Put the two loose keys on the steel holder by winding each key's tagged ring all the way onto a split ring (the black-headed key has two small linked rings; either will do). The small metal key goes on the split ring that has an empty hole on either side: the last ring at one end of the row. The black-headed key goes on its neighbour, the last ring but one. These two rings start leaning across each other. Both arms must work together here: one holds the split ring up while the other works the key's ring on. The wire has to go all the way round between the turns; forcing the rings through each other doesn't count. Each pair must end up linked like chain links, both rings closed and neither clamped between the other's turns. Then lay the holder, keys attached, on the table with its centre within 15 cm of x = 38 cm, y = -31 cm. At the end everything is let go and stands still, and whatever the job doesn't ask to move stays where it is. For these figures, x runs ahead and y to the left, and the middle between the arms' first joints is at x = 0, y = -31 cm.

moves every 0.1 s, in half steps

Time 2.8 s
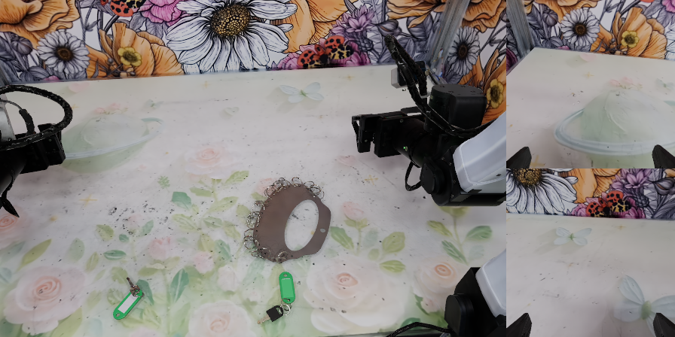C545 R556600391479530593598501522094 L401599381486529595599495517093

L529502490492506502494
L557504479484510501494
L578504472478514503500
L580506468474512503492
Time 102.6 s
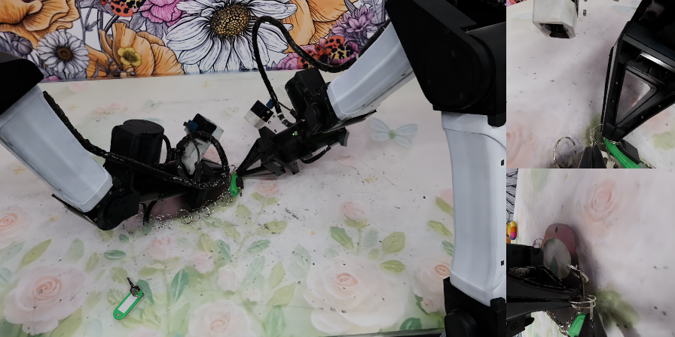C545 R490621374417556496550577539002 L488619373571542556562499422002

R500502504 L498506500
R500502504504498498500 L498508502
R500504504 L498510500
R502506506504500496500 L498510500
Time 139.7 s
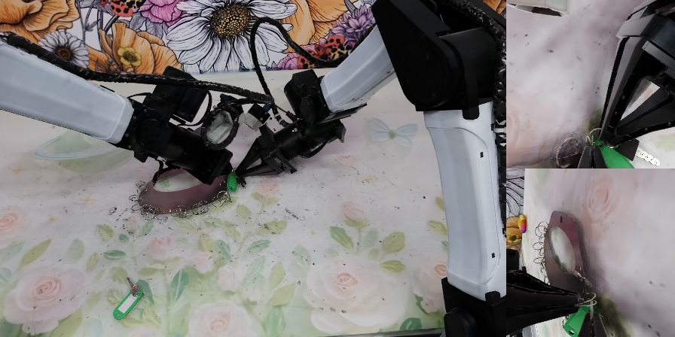C545 R489623375416551485544583535002 L489620375548579538570492429003

L504496502
L502498502
hold
hold
hold
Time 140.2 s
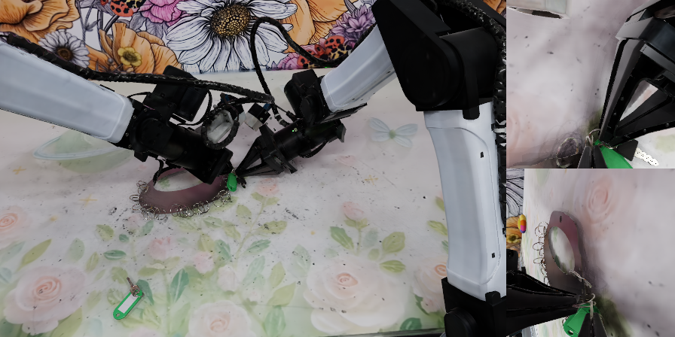C545 R489623375416552485544583535002 L489620375548579538570492429003

L502498502502500500496
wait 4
L500498502502500500505
hold
hold
hold
L500500502508500492500
R500498498 L500498502515500485500
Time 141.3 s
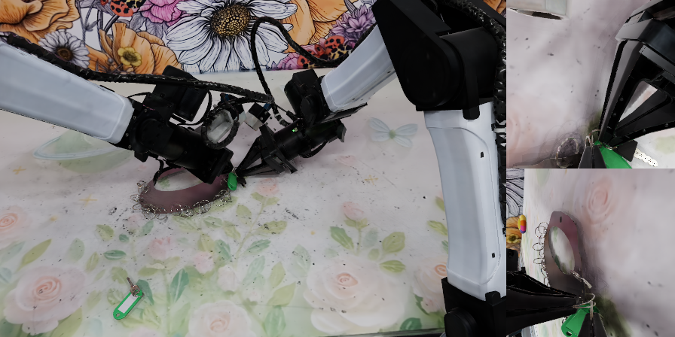C545 R490623376416552486545582535002 L489620375549577540569493428002

R498498496500500500500 L498500500521500479500
R498498496 L496498498523500477500
R496498494 L494496496523498475500
R496498494 L494494496523498475500
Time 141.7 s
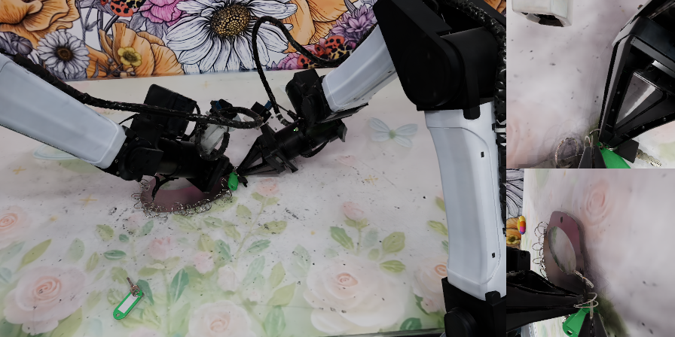C545 R490623376416552486545582535002 L489620375557566549569494427002

R496498494500500498500 L496494496523498473500
R496498494 L496494496523498473500
R498498496 L498496500525498473500
L496496502526498471500
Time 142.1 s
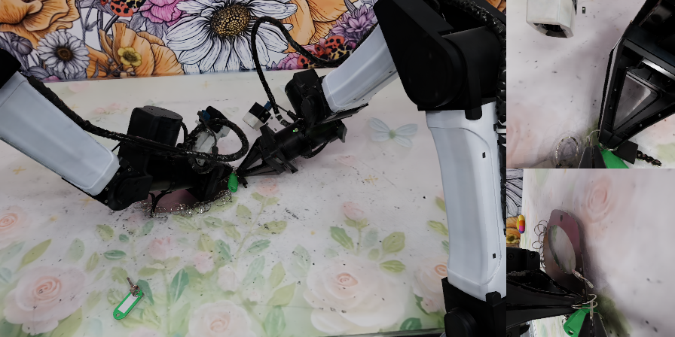C545 R490623375416552487545582535002 L489620374564553556568495427002

L496496502526498471500
R498498498 L496496500526498471500
R498498496 L496496500519498481500
R498500494 L494498498511498489500
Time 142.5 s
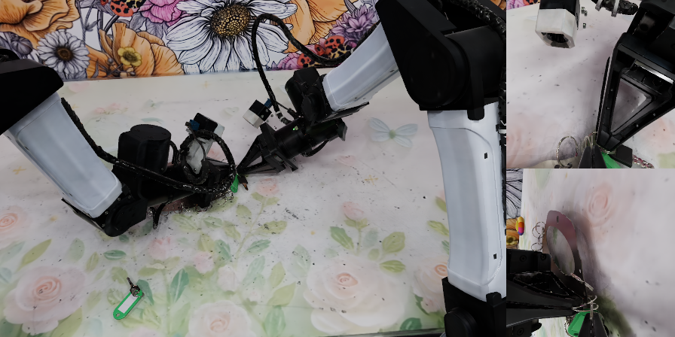C545 R490622376416553488546581536002 L489619375569538562568494427002

R498502492 L492502498504500496500
R498502492 L492502496
R498502492 L492504496
R498502492 L492504496
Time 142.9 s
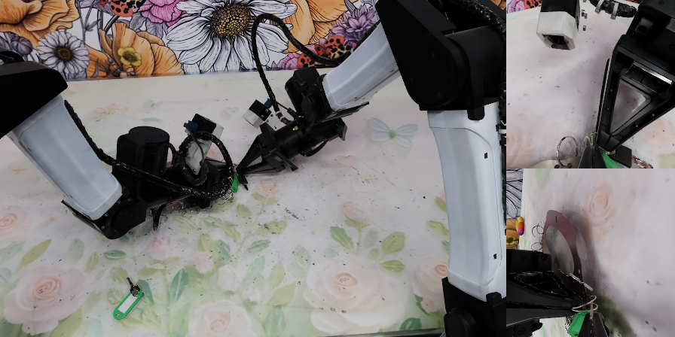C545 R490622376416553488546581536002 L489619375570536562568494427002

R498502494 L494504498
R498502496 L494504498
R498502496 L496504500
L496504500
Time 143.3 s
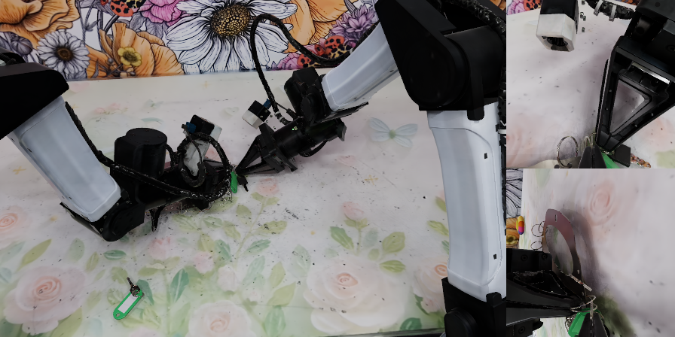C545 R490622376416553487546581536002 L489618374570535562568494427002

L496504500
L496504500
L496504500
L498504502
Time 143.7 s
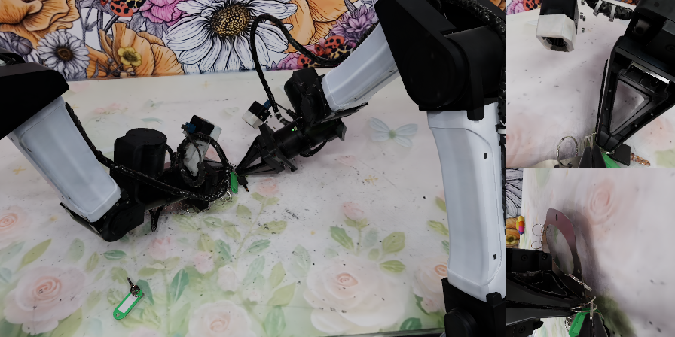C545 R490622375416553487546581536002 L489618374570535562567494426002

L498504502
L498504500
L498504500
L498504500
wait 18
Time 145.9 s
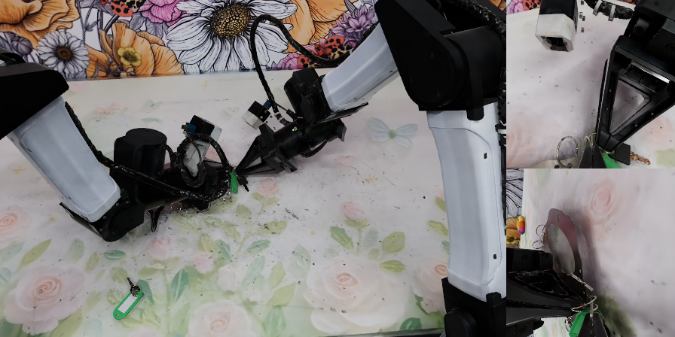C545 R489622375416552487545582536002 L489619374570535562567494426002

hold
hold
hold
hold
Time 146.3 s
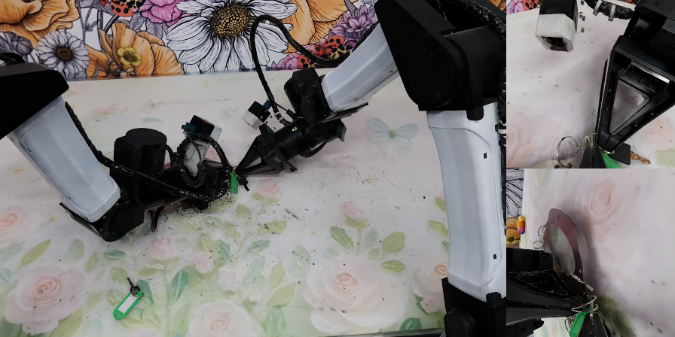C545 R489622375416552487545582536002 L489619374570535562567494426002

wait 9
R502500500
R504500500
R504502500 L498504500
R506502500 L498504500
R506502500 L498504500
R508502500 L498506500
R508502500 L498504500
R508502500 L498504500
R508502500 L498504500
R508502500 L498504500
R508502500 L498504500
R506504500 L498504500
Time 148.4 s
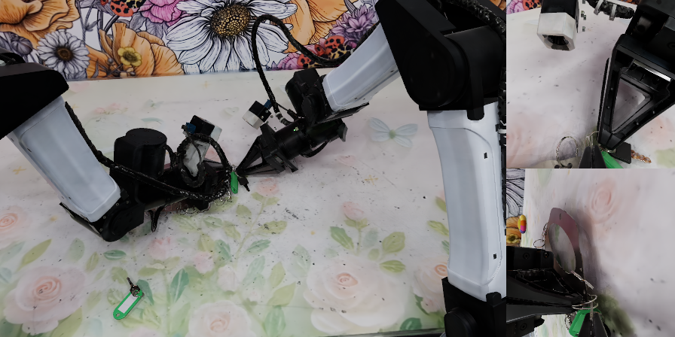C545 R490622375416552487545582536002 L489619374570535562567494426002

R504504500 L498504500
R504504500 L498504500
R504504500 L498504500
R502504500 L498504500
R502504500 L498504500
R502504500 L498504500
L498504500
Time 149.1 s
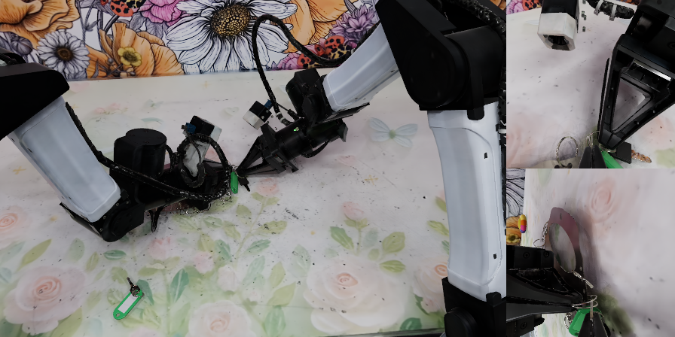C545 R490622375415552487544582536002 L489619374571535562567494426002

L498504500
L498504500
L498504500
L498504500
L498504500500498500514
L498504500500498500509
hold
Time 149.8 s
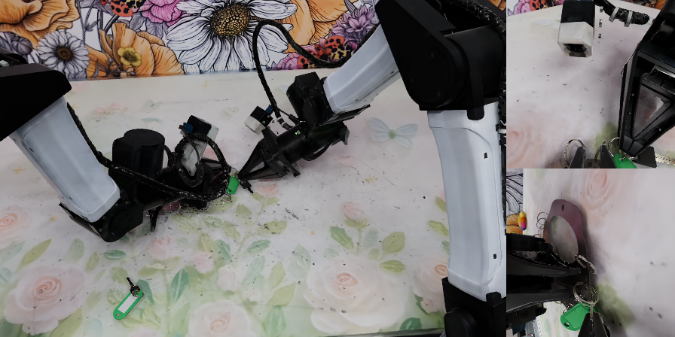C545 R491623373416552484545583533002 L487619376569535564569495428013

R497496516510502499500 L511500489
R497496518510502499500 L511500489
R497496518510502499500 L511500489
R497496518510502499500 L509500490
